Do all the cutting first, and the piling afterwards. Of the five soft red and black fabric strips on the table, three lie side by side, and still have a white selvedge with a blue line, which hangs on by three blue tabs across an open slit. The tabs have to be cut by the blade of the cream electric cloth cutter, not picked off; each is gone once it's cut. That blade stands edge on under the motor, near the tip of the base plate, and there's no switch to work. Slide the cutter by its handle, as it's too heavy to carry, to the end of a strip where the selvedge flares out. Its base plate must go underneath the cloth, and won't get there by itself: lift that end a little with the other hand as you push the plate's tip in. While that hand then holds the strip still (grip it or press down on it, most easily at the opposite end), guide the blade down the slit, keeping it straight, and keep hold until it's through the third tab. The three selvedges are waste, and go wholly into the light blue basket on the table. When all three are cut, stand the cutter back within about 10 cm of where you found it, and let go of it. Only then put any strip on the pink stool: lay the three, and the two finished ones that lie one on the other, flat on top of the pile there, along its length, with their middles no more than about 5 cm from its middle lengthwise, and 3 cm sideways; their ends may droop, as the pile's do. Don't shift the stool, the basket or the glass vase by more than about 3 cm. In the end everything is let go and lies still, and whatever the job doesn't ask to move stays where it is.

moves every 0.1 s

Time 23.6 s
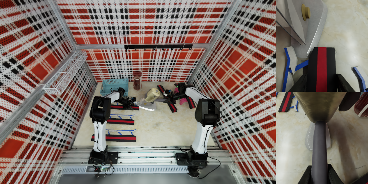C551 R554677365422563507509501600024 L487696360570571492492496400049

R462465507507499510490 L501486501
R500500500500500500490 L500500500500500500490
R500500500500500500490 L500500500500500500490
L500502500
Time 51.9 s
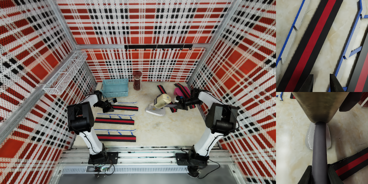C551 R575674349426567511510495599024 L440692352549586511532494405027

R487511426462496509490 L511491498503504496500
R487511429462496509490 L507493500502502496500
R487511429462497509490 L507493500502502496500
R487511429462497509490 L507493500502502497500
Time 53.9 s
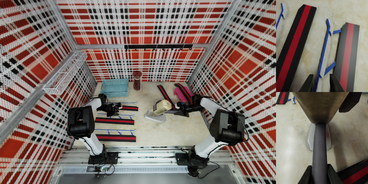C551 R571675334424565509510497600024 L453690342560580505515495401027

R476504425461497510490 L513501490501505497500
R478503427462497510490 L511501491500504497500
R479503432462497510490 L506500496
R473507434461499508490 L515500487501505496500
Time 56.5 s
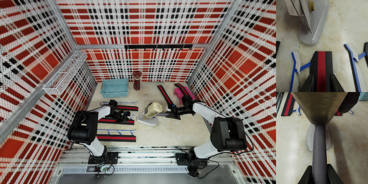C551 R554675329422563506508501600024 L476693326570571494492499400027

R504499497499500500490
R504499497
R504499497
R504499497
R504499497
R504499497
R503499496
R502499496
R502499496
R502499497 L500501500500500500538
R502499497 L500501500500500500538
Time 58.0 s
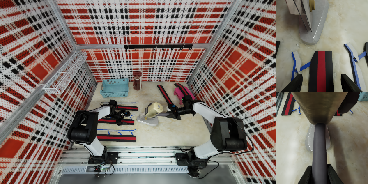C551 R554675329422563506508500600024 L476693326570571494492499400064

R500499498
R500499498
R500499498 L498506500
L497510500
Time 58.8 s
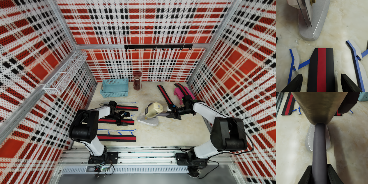C551 R554675329422563506508500600024 L475697326570571494493499400064

L501512500
L501512500
L500511500
L500508500
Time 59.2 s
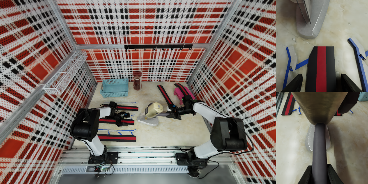C551 R554675329422563506508500600024 L475699326570571494493499400064

L500505500
L500503500
L500503500
L500503499
L500503499
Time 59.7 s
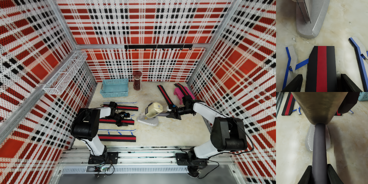C551 R554675329422563506508501600024 L475700326570571495493499400064

L500503499
hold
hold
hold
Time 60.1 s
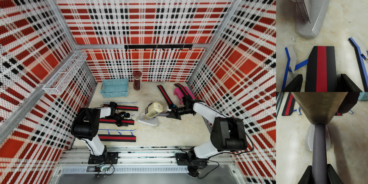C551 R554675329422563506508501600024 L475700326571571494493499400064

hold
R499501502501500500490 L500501500499500501475
R499501504502500500490 L500501500499500501475
R499501507503500500490 L499501500499500501487
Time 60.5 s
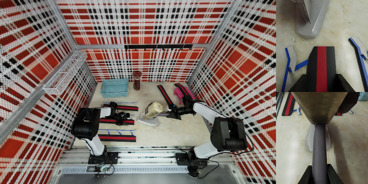C551 R554675329422563506508501600024 L475700326571570494492500400049

R499501509504501500490 L499501500499500501492
R498501511505501500490 L499493500499500501491
R497501514506501500490 L499485500499500501491
R497501516507501500490 L499478500
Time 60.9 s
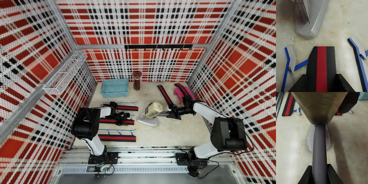C551 R554675329422563505509502600024 L475700325570571493492497400049

R496501519509501500490 L500471501
R488500523510501500490 L500474502
R479499527511500500490 L501479502
R472500528512500500490 L501486502
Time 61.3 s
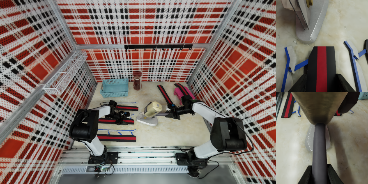C551 R552675330423563506510503599024 L475696325570571492492496400049

R469502526512499500490 L501488503
R470501524512500500490 L501488504503500500490
R470500522512501499490 L501488504504500500490
R470502522512501499490 L501489504504500499490
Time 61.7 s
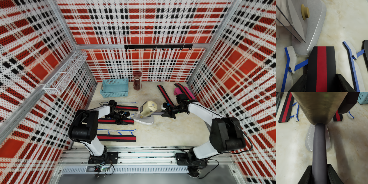C551 R544674331423563505509502600024 L474694325570571492492496400049

R470504523512502499490 L501492504503500499490
R478505523512501499490 L501500503
R486505522512502500490 L501506502
R492505522512501500490 L501509501
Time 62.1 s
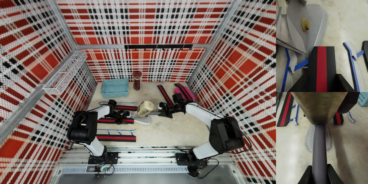C551 R539674332423564505509503600024 L475693326570571493492498400049

R493505522512501500490 L501512501
R495505518511500500490 L501512500
R497505514509500500490 L500512499
R498504512508500500490 L500512497
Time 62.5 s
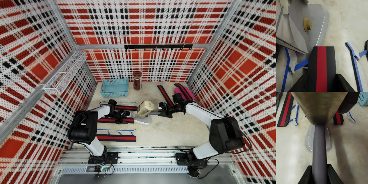C551 R539674332423564505510503599024 L475693327570571495492500400049

R498504512508500500490 L500511497
R500504509506499500490 L501511496
R501504506505499501490 L501511496
R502503503503499501490 L501509495
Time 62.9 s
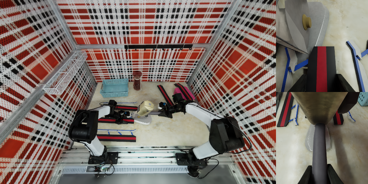C551 R539674332423564505510503599024 L475695327570571494492499400049

R503503502 L500505497
R502503502503499501490 L500501498
R501503502503498501490
R501503502503498501490
R501503502503498501490
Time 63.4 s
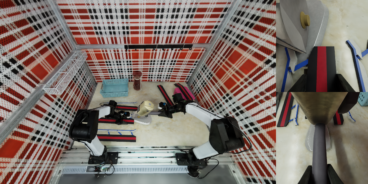C551 R539674332423564505510503599024 L475696326570571494492499400049

R501503502503498501490
R500503502503498501490
R500503501
R500503501
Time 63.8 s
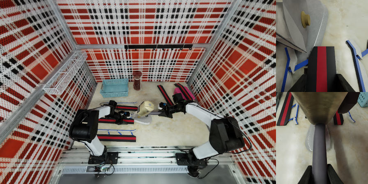C551 R539674332423564506508501600024 L475696326570571494492499400049

R500502501
R499502501
R499502501
hold
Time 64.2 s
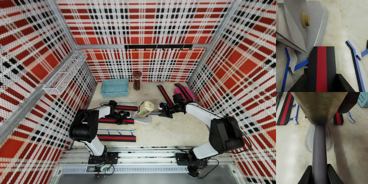C551 R539675332423563506508501600024 L475696326570571494492499400049

hold
hold
hold
hold
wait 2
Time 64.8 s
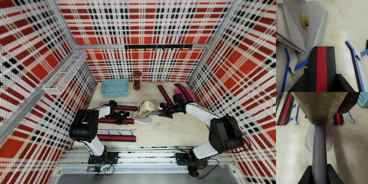C551 R539675332422563505508501600024 L475696326570571493492499400049

L500500500500500500514
L500500500500500500514
L500500500500500501510
hold
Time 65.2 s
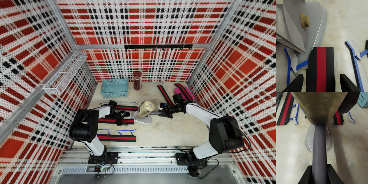C551 R539675332422563505508501600024 L475696326571570493492498400062

hold
hold
L490492502
L482484502
L469483504500493504500
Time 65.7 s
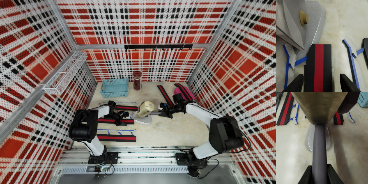C551 R539675332422563505508501600024 L472695325571570492494495400062

L460483507500487506500
L469487505501490506500
L467493503499488508500
L464499502497485510500
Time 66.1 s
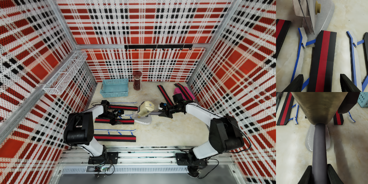C551 R539675332422563505508501600024 L462692327568573501507494400062

L457500503496481512500
L452501503495478513500
L452502502494478513500
L452503501493477513500
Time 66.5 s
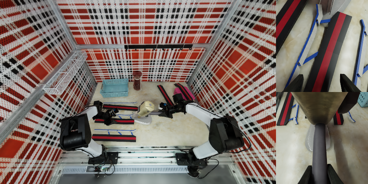C551 R539675332422563505508502600024 L448692329559580511530491405062

L452503501493477514500
L452502502494477514500
L451502502494477514500
L449501504495476514500
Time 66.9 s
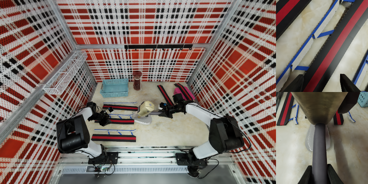C551 R539675332422563505508502600024 L434694328548586517552488416062

L448500505495476515500
L447498508496476515500
L460496511499483513500
L461495512500484512500
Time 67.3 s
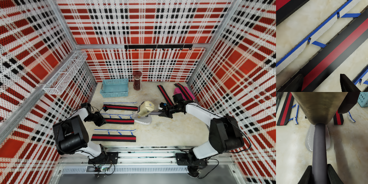C551 R539675332422563505508502600024 L423695328535591520570488429062

L463497511499485512500
L461497511499484512500
L468497510500488510500
L472498509500490509500
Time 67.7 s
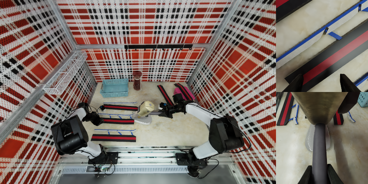C551 R539675332422563505508502600024 L416695329527594521578491439062

L474498508500491508500
L474498509500491508500
L475497510501492508500
L476497510501493508500
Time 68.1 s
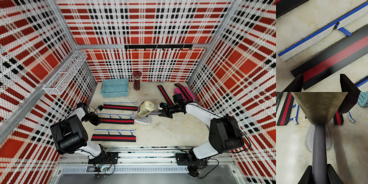C551 R539675332422563505508502600024 L412695329523595520583492444062

L477497509501493508500
L477497509501493508500
L477497509501493507500
L480497509501495507500
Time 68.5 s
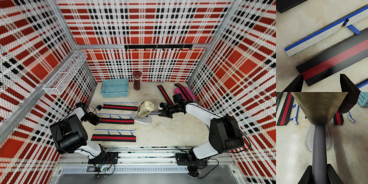C551 R539675332422563505508502600024 L409696329520596520585493449062

L483496509502496506500
L486496509502497506500
L487496509502498505500
L487496509502498505500
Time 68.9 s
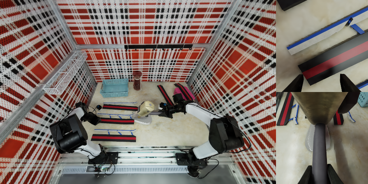C551 R539675332422563505508502600024 L408696329519596520586494450062

L487496509502498505500
L489496507502498505500
L493498504502499503500
L496499502
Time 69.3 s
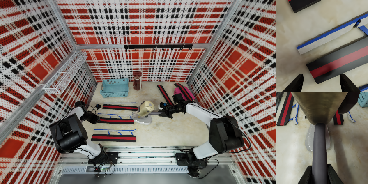C551 R539675332422563505508502600024 L405695331515596522587498451062

L498499501
hold
hold
hold
R500500500 L500503499500500500460
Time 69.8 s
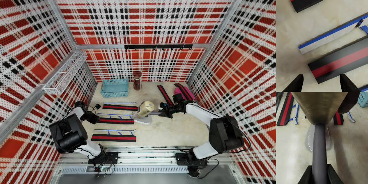C551 R539675332422563505508502600024 L405695331514596522587498451052

R499500499500500500490 L500506498500500500460
R498500498 L499509497500500500465
R498500497499500500490 L500512495499500500485
R498500496 L502516493498500499493
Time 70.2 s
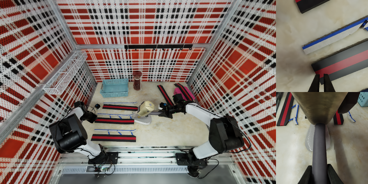C551 R539675332422563505509502600024 L404696332513596524588501452006

R497500495499500499490 L504518492
R497500494 L506522488
R496501493498500499490 L508524484
R484501490 L507520486
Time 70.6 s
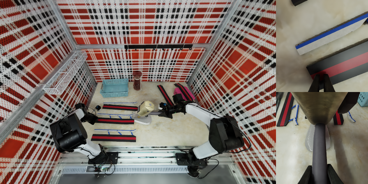C551 R539675332422562505509503600024 L404699331513596525588500452006

R473501487 L506516489
R464502487 L506516489496501499500
R461502487500499498490 L506516488496501499500
R459500495501501498490 L506516489496501499500
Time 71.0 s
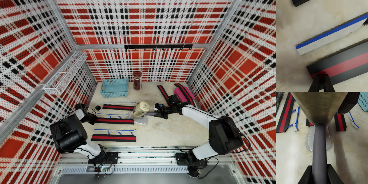C551 R529675331422562506509502600024 L404699331513596526588501452006

R458498503502502498490 L506516488496501499500
R469499505502502498490 L506516488496501499500
R467497511504503498490 L506516488496501499500
R464496515506504498490 L506516488496501499500
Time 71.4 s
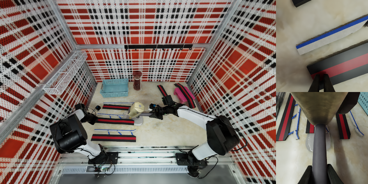C551 R519675330422562505509503600024 L404699331513596526588501452006

R457495518507505498490 L506516488496501499500
R452494519509505498490 L506516488495501499500
R452494519509506498490 L506516488495501499500
R452494520509506498490 L506516488495501499500
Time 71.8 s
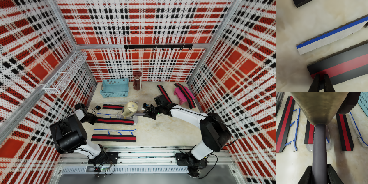C551 R506675331422563505509502600024 L404699331512596527588502453006

R452494520509507498490 L507516488495501498500
R449494520509506499490 L509516486495501497500
R451494519510506499490 L509516486494501497500
R453495518509506499490 L509515487494502497500
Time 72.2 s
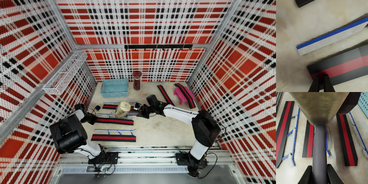C551 R493675332423563505509502600024 L403699331512595528588503453006

R457494517509506499490 L509515487494502497500
R460494516509506500490 L509516486494501497500
R463494513509505500490 L509515486494501497500
R466493512509505500490 L509515487494501497500
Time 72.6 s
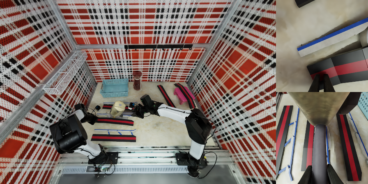C551 R483675332423563505509502600024 L403699331512595528588503453006

R473494512509505500490 L509516487494501497500
R474494512509505500490 L509516486494501497500
R500500500500500500490 L500500500500500500500
R500500500
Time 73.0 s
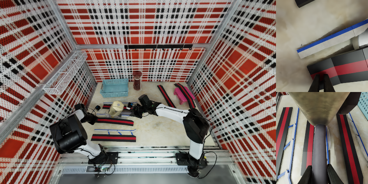C551 R481675333423563505509503600024 L403699331512595528588503453006

L501500500
L501499499
L501498499
L501498499
L501498499
R500500500 L501498499
L501498499
L501498499
L501498499
L501498499
L501498499
L501498499
L501498499
L501498499
L501498499
L501498499
R493489509507501501490 L504499497497501498500
R486480517514503503490 L506499496495502497500
R486479518514503503490 L506499495494502497500
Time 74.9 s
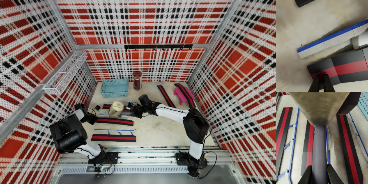C551 R481675333423563505509503600024 L403699331512596526588502453006

R477475519514504503490 L507506491496501498500
R469472519513505504490 L508512487497501499500
R469472520513505504490 L509512486497501499500
R472472520513505505490 L509512486496501498500
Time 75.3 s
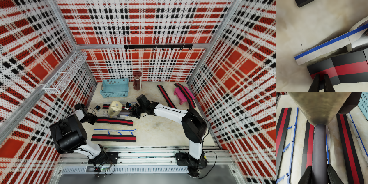C551 R478675332424564506510502599024 L403699331511595528588503453006

R479472520513505505490 L509512486495501497500
R482472520513504506490 L510512486494501497500
R482472520513504506490 L510512486494501497500
R485478517510503505490 L510512486494501497500
R487483514509502504490 L509512486494501497500
R488486512507501503490 L509512486494501497500
R488486512507501503490 L509512486494501497500
R490489510506501503490 L509512486494501497500
R491492508505500503490 L509512486494501497500
R492494507504500502490 L510512486494501497500
R493496506503499502490 L510512486494501497500
R494499504502499501490 L509512486494501497500
R494500503 L509512485494501497500
R494500503 L509512486494501497500
R494500503 L510512486494501497500
R494500503 L510512486494501497500
R494500503 L509512486494501497500
R494500503 L509512486494501497500
R494500503 L509512486494501497500
R494500503 L509512486494501497500
R494500503 L509512486494501497500
R494500503 L506500491494501497536
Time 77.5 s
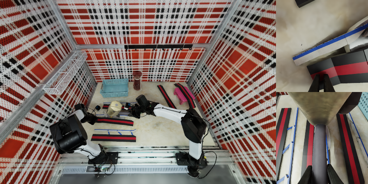C551 R477675332424564507510502599024 L403699331511595528588504453014

R494500503 L503488497494501497536
R494500503 L505486499496508494520
R494500503 L505485505500514493500
R494500503 L508489507504519492500
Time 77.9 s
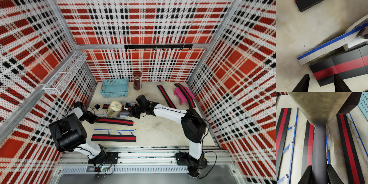C551 R477675332424564507510502599024 L403696333515596525585501447041

R494500503 L511492507506522491500
R494500503 L512493507508523490500
R494500503 L513492509509524490500
R494500503 L512491510509525490500
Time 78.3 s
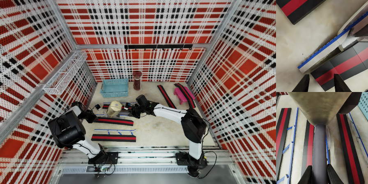C551 R477675332424564507510502599024 L403696335526593525572499431041

R494500503 L513490510510525490500
R494500503 L513490510510525489500
R494500503 L514490508510524489500
R494500503 L513492505507518491500
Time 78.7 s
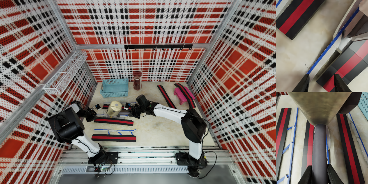C551 R477675332424564507510502599024 L404695338537589525555501416041

R494500503 L512494501505511493500
R494500503 L511498499503506494500
R494500503 L509501500502503494500
R494500503 L508505499501502494500
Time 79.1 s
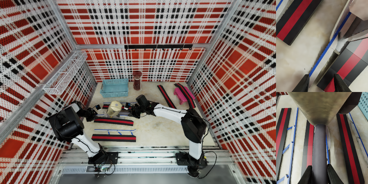C551 R477675332424564507510502599024 L405696339541588525549501413041

R494500503 L508507499501501495500
R494500503 L507506499501501496500
R494500503 L507505499501501496500
R494500503 L505509494497501498500
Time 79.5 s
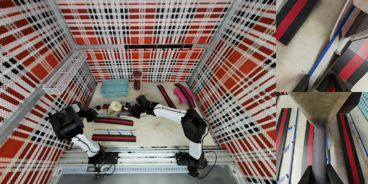C551 R477675332424564507510502599024 L405698339541588524549501413041

R494500503 L504512490494501499500
R494500503 L503514486492501500500
R494500503 L503513486492501500500
R494500503 L502516484491501501500
R494500503 L502518482489501501500
R494500503 L501520480488501502500
R494500503 L501522478487501503500
R494500503 L500524476485501503500
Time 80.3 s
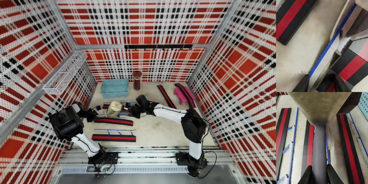C551 R477675332424564507510502599024 L405699339541588524549501413041

R494500503 L499527474484501504500
R494500503 L498527474484501504500
R494500503 L498527474484501504500
R494500503 L498527474484501504500
R494500503 L498527474485501505500
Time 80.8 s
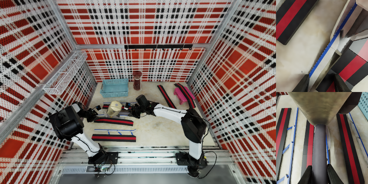C551 R477675332424564507510502599024 L405699339542588524550500413041

R494500503 L498527474485501505500
R494500503 L498527474485501505500
R494500503 L498527474485501505500
R494500503 L498527474485501505500
R494500503 L498527474485501505500
R494500503 L496529474484501505500
R494500503 L495532475483501505500
R494500503 L494532475483501505500
R494500503 L495532474484501505500
R494500503 L496532473484501506500
